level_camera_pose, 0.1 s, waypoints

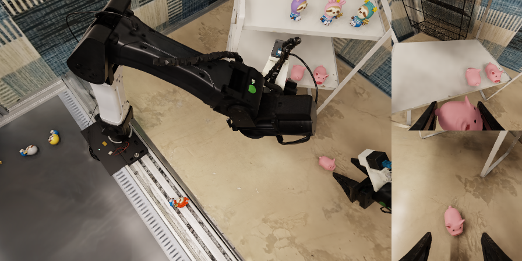R 399 640 187, -43 52 73, 83 -9 55, 63. L 189 475 351, 45 38 80, 89 -16 -42, 46. Camera 700, 0 91 42, 100 0 0
R600660297457552573583491555063 L547619338545538580589484458046

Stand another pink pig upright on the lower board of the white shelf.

R600660297457553573583491555065 L547620340542538582590491458041
